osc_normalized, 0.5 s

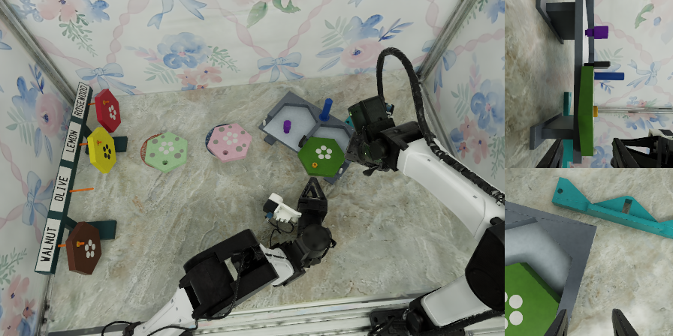R 389 -252 139, 43 -20 -88, -46 -89 -3, 38. L 335 -115 91, 97 -23 -5, 4 -3 100, 42. Camera 3 52 853, 47 -2 -88, -9 -100 -2

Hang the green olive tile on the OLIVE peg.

[-0.012, -0.353, -0.045, 0.030, 0.051, -0.356, 0.18, 0.000, 0.000, 0.000, 0.000, 0.000, 0.000, 0.10]
